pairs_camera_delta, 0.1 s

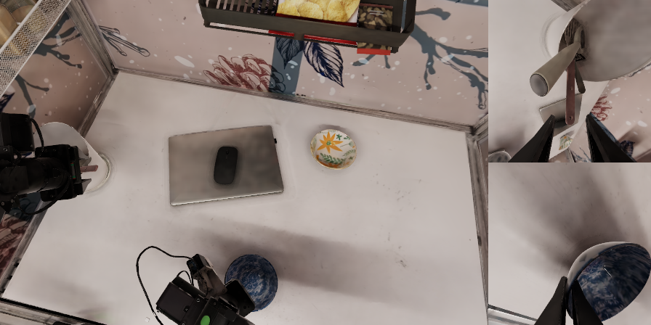R -27 293 652, 11 15 98, 79 -61 0, 5. L -344 15 642, 11 -5 99, -11 -99 -3, 41. Camera 758, 0 -43 -90

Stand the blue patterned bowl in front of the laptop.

R: position x=-1 y=+0 z=-2 rotation rx=-0.5 ry=-0.3 rz=+0.2 grip=+30 | L: position x=+2 y=-1 z=+9 rotation rx=-0.2 ry=-1.9 rz=+0.3 grip=-1
